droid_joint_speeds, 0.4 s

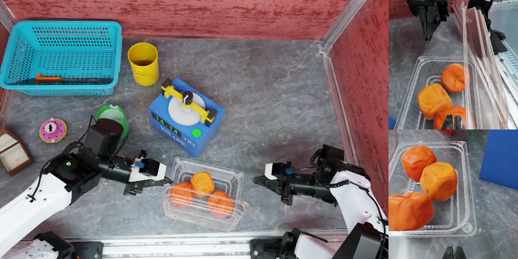R joints -21 75 33 -61 -61 -104, 182 -220 103, 22 85 -48, 97 -24 1, 0. L joints -33 71 41 -16 59 44, 162 26 179, -18 -91 -38, -98 20 -2, 0. Camera 13 2 851, 39 -6 -92, -2 -100 6

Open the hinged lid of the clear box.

[0.01, 0.02, 0.01, -0.01, 0.01, -0.01, 1.00, -0.04, -0.12, -0.04, -0.04, -0.01, -0.02, 1.00]
